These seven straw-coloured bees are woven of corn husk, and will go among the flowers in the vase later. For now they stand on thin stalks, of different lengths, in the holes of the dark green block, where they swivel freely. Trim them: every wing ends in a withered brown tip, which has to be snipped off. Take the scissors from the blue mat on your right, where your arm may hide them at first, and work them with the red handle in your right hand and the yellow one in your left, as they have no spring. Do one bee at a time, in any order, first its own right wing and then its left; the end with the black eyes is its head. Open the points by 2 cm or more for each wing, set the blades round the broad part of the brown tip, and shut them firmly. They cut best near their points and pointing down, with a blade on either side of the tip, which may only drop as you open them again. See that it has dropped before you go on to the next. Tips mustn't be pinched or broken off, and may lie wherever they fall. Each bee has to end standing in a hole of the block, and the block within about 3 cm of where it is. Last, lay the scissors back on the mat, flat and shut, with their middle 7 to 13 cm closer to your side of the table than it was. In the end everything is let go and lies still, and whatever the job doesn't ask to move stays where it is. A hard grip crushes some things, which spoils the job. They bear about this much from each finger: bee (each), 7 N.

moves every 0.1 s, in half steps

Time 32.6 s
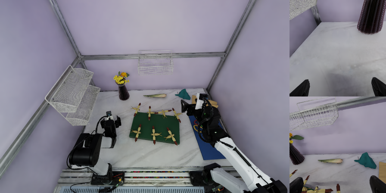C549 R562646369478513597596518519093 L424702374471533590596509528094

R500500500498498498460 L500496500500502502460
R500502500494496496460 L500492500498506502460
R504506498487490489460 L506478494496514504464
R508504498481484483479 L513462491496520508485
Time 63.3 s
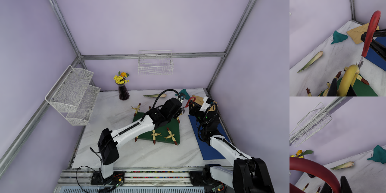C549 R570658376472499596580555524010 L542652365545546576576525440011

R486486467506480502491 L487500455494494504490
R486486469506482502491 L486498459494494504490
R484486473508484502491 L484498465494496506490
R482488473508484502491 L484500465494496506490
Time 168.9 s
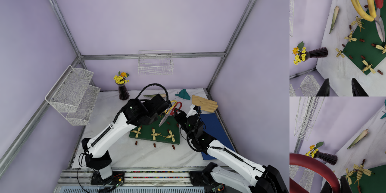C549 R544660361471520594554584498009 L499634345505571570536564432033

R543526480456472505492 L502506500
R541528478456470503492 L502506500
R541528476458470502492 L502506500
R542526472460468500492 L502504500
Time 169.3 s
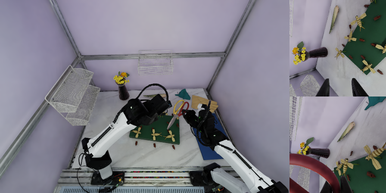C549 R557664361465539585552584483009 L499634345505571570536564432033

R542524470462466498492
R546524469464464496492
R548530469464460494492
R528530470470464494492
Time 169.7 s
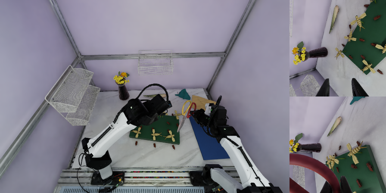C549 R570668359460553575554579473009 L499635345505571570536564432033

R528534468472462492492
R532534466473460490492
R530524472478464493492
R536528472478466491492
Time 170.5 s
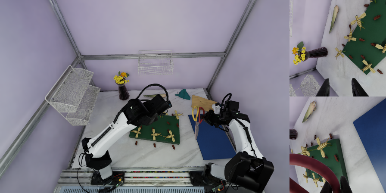C549 R588678355456574551571563470009 L499635345505571570536564432033

R532536466479464489492
R538544464477464485492
R542548460475462481492
R534540466479468485492
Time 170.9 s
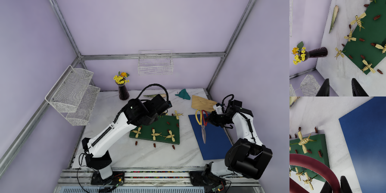C549 R597684354459583539582552476009 L499635345505572570536564432033

R538546464477466483492
R538552462477464479492
R546560463476462473492
R546568463476460471492
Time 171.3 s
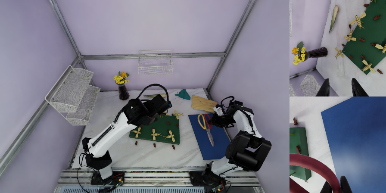C549 R605692351467591527591537485009 L499635345505572570536564432033

R544566464480458467492
R540568468482458467492
R534572466482458467492
R528580466480460467492
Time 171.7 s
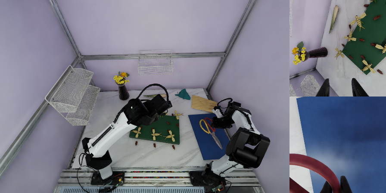C549 R613701350483596521599517500009 L499635345505571570536564432033

R522576465480462469492
R514568471484464473492
R507556476485468479492
R503548478485474483492
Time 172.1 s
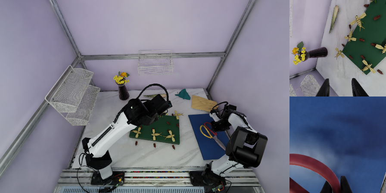C549 R617709349497598517599501514009 L499635345505571570536564432033

R499540478487478487492
R495540476485480489492
R492540473484482493492
R492538473484484495492
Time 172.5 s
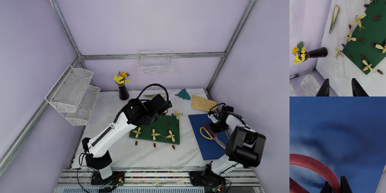C549 R619713349504598518598492521009 L499635345505571570536564432033

R490536473484486497492
R490534473484488499492
R486534473484490503492
R486536473484492505492
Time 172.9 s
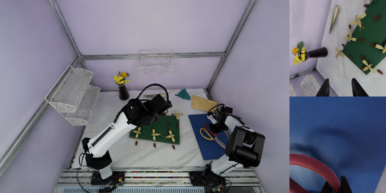C549 R620715349507598519597489523009 L499635345505571570536564432033

R484538471482494507492
R484536469482494507492
R482530469482494507492
R482526469482494507492
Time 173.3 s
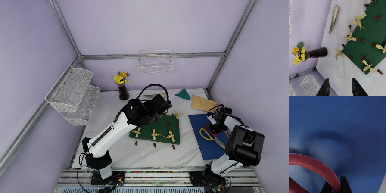C549 R620716350507598519597488523009 L499635345505571570536564432033

R482524469482494507492
R482524467482494507492
R480524467481494509492
R482522469482494507492
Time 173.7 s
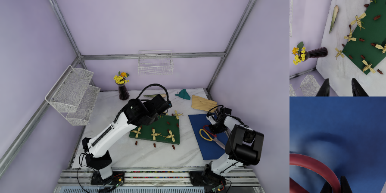C549 R619718349506598516596490525009 L499635345505571570536564432033

R485514475486496507492
R489506481492498504492
R495502490
R498500496
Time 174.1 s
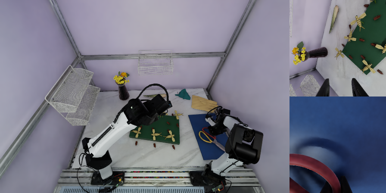C549 R618719346504599511596493527009 L499635345505571570536564432033

hold
R502496502
R502496502
R500496502502500500531
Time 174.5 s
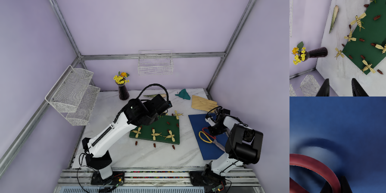C549 R618720346504599511596493527013 L499635345505571570536564432033

R500496502502500500531
R502496502502500500523
hold
hold
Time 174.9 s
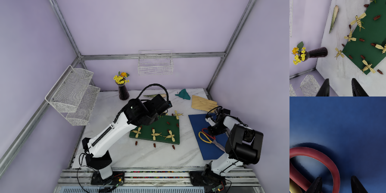C549 R618719346504599511596493527039 L499635345505571570536564432033

hold
R499490516
R496482532
R498454532
R497436526
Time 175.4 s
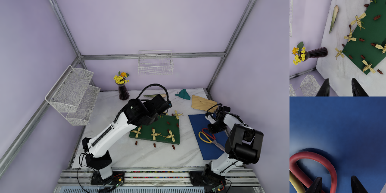C549 R618714350505599513596492528039 L499635345505571570536564432034

R492418506
R484404495496504502500
R482412493
R482430493
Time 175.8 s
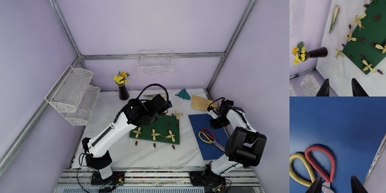C549 R617701351505599515595491529039 L499635345505571570536564432034

R487466487494504502500
R491486489494504502500
R496492494496504502500
R500492502
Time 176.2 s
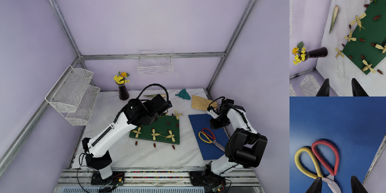C549 R615699349503599511596494529039 L499635345505571570536564432034

R502492506
R504492508
R504494508
R502496504
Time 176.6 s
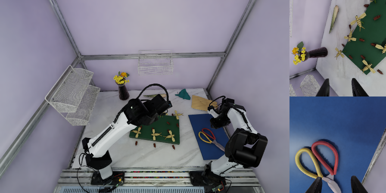C549 R615698350504599512596493527039 L499635345505571570536564432034

hold
hold
hold
hold
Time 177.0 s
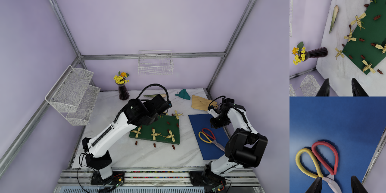C549 R615698350504599512596493527039 L499635345505571570536564432034

hold
hold
hold
hold
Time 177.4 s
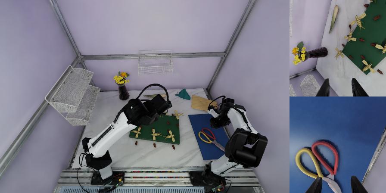C549 R615698350504599512596493527039 L499635345505571570536564432034

hold
hold
hold
hold
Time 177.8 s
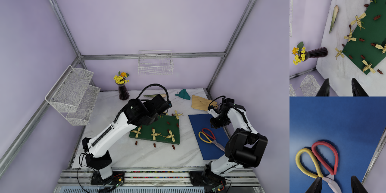C549 R615698350504599512596493527039 L499635345505571570536564432034

hold
hold
hold
hold
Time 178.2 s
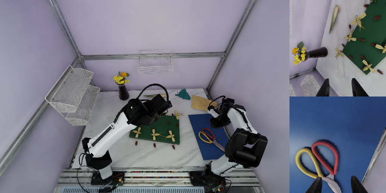C549 R615698350504599512596493527039 L499635345505571570536564432034

done
